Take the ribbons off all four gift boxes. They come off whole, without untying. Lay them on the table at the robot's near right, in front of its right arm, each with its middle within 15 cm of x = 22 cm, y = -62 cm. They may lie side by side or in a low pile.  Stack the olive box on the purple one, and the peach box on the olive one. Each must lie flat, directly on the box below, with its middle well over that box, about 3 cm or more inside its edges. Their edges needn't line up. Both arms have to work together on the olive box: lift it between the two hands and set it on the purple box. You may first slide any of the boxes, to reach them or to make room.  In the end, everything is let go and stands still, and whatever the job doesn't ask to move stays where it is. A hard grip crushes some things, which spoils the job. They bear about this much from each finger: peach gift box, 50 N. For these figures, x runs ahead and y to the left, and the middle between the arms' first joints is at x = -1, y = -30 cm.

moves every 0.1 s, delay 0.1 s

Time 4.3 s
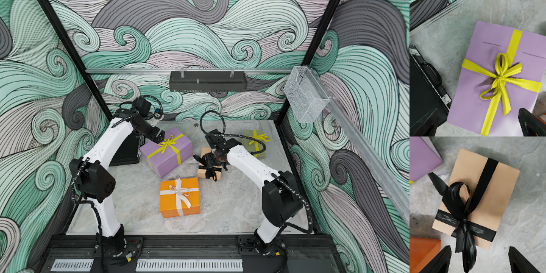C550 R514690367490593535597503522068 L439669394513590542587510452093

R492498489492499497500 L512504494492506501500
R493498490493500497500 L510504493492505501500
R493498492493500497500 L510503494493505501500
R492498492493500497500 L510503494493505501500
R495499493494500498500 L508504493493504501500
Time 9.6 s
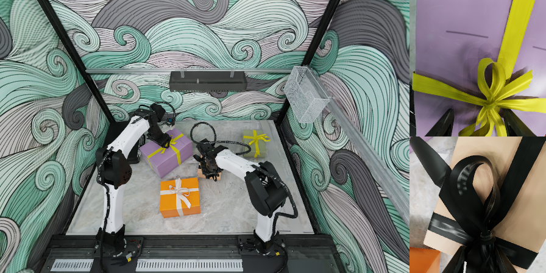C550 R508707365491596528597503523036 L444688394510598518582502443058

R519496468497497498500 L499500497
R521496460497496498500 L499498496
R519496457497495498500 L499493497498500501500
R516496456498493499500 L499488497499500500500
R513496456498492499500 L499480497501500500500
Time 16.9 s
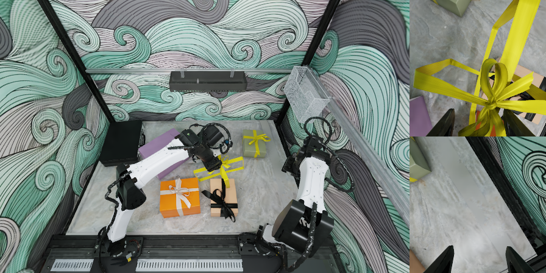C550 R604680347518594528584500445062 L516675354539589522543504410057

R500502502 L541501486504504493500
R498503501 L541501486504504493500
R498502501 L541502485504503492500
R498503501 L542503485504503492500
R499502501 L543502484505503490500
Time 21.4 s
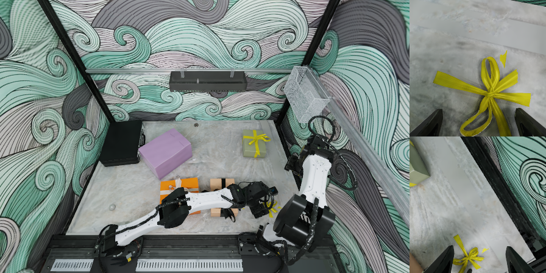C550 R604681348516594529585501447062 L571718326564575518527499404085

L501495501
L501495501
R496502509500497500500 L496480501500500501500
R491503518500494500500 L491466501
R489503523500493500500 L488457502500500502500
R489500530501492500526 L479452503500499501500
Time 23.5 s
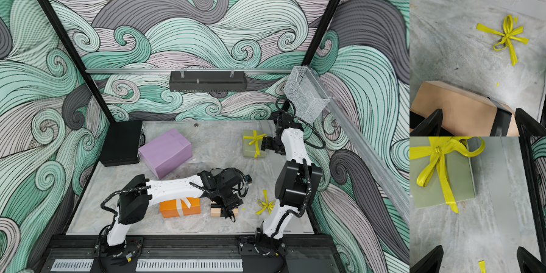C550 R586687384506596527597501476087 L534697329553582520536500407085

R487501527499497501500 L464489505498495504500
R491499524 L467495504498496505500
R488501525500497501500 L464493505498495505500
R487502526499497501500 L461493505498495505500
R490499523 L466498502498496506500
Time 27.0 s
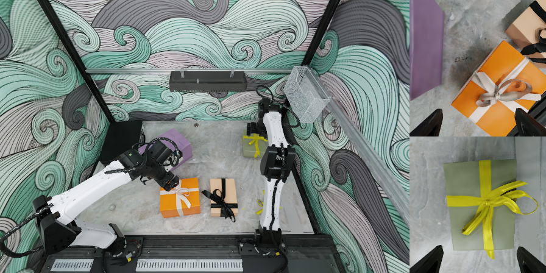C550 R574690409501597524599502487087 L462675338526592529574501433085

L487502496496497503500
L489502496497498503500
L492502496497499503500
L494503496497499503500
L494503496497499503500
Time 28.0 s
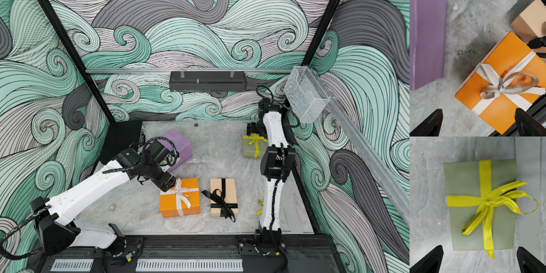C550 R574690409501597524599502487087 L459675337522594527576501435085

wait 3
R499514500498500500500
R499528500496500500500
R500537500494500500500
R500542499493500500500
R501535500495501500500
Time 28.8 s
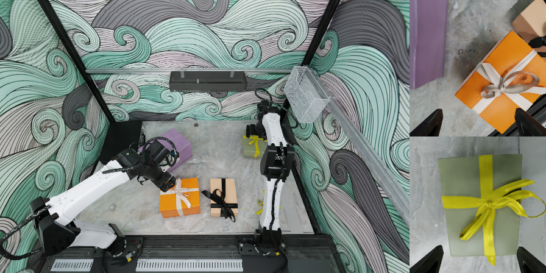C550 R574698409501598520599502487087 L459675337522594527576501435085

R501528499496501500500
R501520499
R500517499
R500518498
R501517497
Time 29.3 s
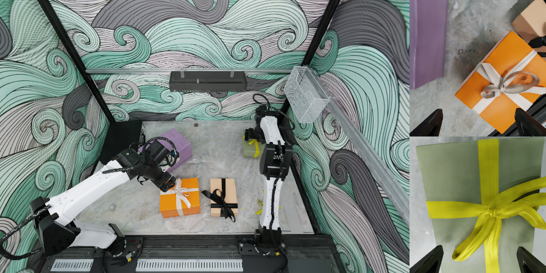C550 R574705409501598517599502486087 L459675337522594527576501435085

R501513498498500500494
R501509497498500500494
R500506498499500500488
R500506498498500500488
R500506497498500500488
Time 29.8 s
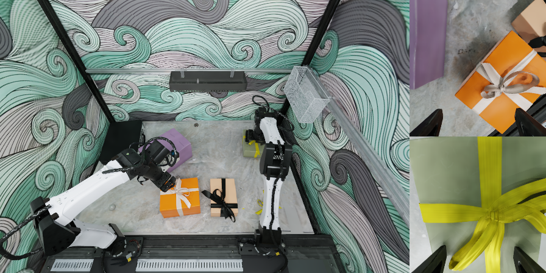C550 R574706409501598518599502486075 L459675337522594527576501435085

R500506497498500500488
R500506497498500500488
R500506497498500500488
R501506496498500500488
R500506496498499499488
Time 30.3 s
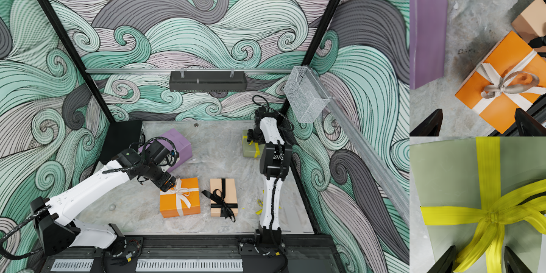C550 R573706410500598519599503485053 L459675337522594527576501435085

R500506494497499499488
R500506494497499499488
R501506494497498499494
R501506494497498499488
R501506494497498499494
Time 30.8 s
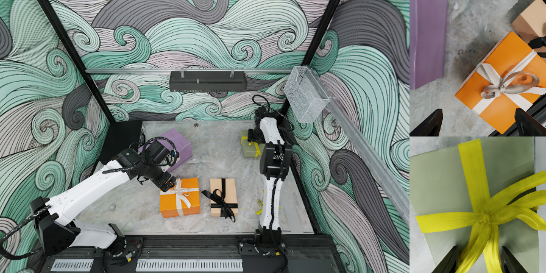C550 R573706410500598519599503484050 L459675337522594527576501435085

R501506494497498499494
R501506494497498499494
R501506494497498499504
R501506494497498499500
R500506494497498499500
R500506494496498499500
R501506493496498499500
R493504487497499499500
R485503480497501499500
R475503472496502499500
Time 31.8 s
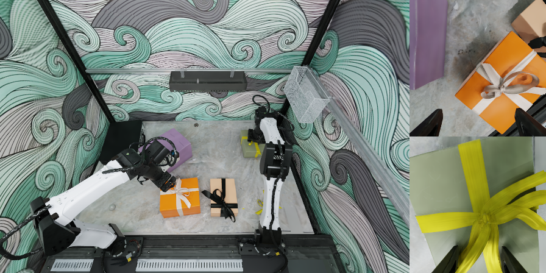C550 R573706410501598522599503484050 L459675337522594527576501435085

R465503464494503500500
R458503459493504501500
R455504458493504502500
R455504458493505502500
R456503458493506502500
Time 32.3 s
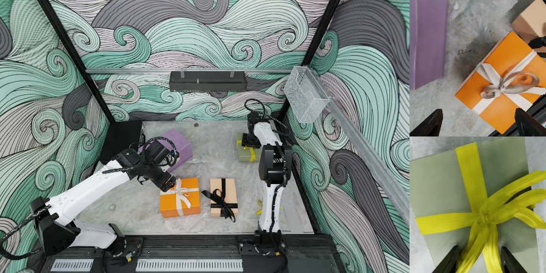C550 R564706401504597523598501479050 L459675337522594527576501435085

R458503459493506502500
R459503460493506503500
R464503463494505503500
R468503465494504503500
R473502469494503503500
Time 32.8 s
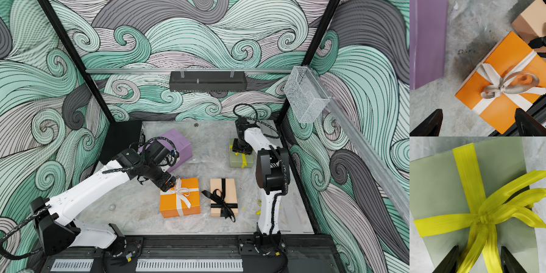C550 R551706391506597522596500472049 L459675337522594527576501435085

R475502472493503503500
R478502473493502503500
R478502473493501503500
R480502475492500499500
R483502478490500494500
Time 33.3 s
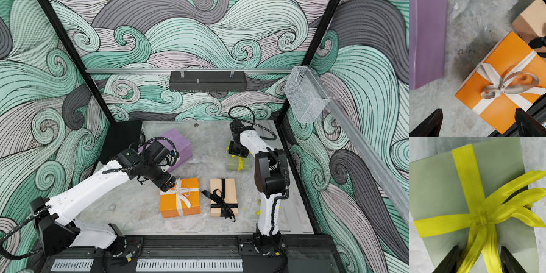C550 R547706388508597522595500468049 L459675337522594527576501435085

R486500480488500489500
R489500482487500485500
R493500483487500483500
R494500483487500482500
R496501483488500487500
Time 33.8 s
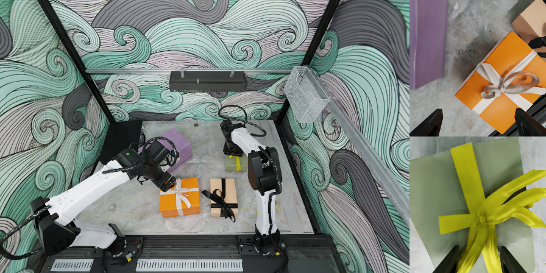C550 R544705387525595516593481468049 L459675337522594527576501435085

R497502483490500492500
R499499483491500496500
R499495483491500497500
R499488482492500501500
R501481483494500505500
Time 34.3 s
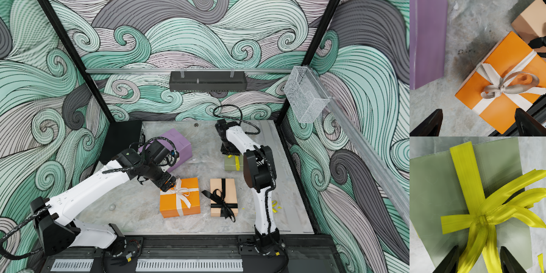C550 R543704387530594513592475469049 L459675337522594527576501435085

R501474484497500511500
R501465486500499516500
R499465490503499514500
R498468494504499509500
R495475498505499505500
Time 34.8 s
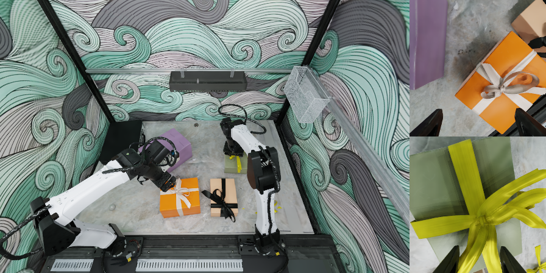C550 R544700382520598508594483469049 L459675337522594527576501435085

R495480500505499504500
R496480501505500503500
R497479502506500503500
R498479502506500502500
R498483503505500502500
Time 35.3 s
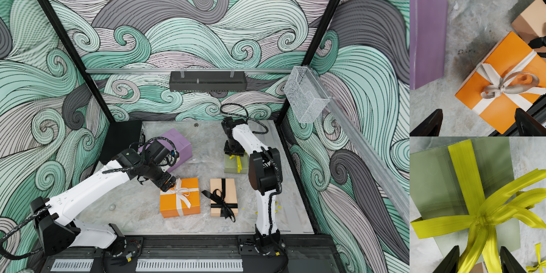C550 R543698382518598509594486470049 L459675337522594527576501435085

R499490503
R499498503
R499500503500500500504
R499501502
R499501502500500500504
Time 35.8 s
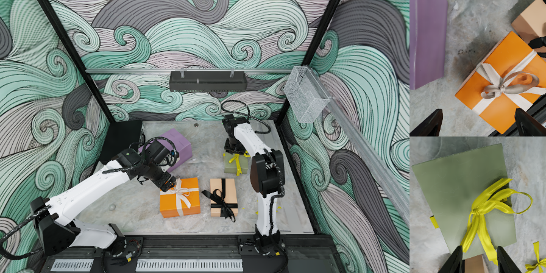C550 R543694382516598512594488469039 L459675337522594527576501435085

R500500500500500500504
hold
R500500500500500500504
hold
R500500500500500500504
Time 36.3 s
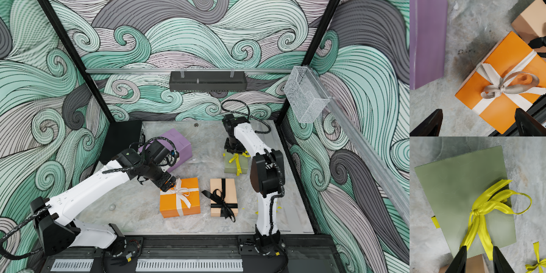C550 R543694382516598512594488469030 L459675337522594527576501435085

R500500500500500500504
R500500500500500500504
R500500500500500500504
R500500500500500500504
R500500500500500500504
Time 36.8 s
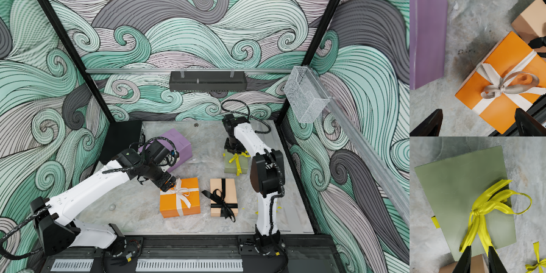C550 R543694382516598512594488469019 L459675337522594527576501435085

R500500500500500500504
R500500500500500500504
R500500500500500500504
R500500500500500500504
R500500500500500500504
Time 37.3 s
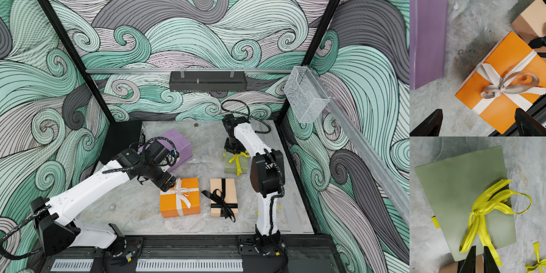C550 R543694382516598512594488469009 L459675337522594527576501435085

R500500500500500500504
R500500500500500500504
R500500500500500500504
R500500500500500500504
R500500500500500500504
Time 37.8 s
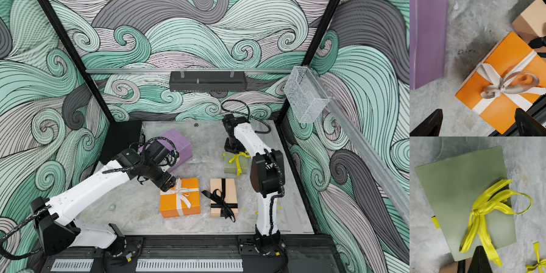C550 R543694382516598512594488469000 L459675337522594527576501435085

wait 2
R504500502500508501540
R508501503501515503540
R512502505501521504540
R515506504500525504540
R517507505500528504540
